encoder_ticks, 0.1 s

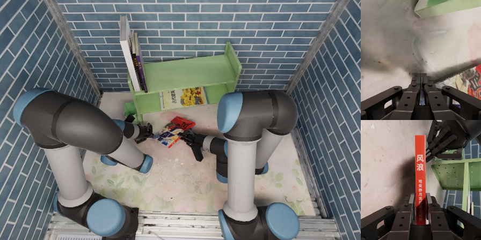R joints -174 -51 146 -236 -44 -113, 399 49 78, 47 77 -44, 33 31 89, 13. L joints -201 -69 147 -198 -103 -68, 436 218 24, 36 -39 -85, 58 -62 53, 1. Camera -113 29 1000, 55 3 -83, 2 -100 -2
67,1469,3705,-636,1543,764,13,-242,1262,3723,-201,872,1277,1

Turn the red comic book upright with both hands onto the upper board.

41,1427,3750,-620,1563,739,0,-214,1238,3724,-219,820,1285,0
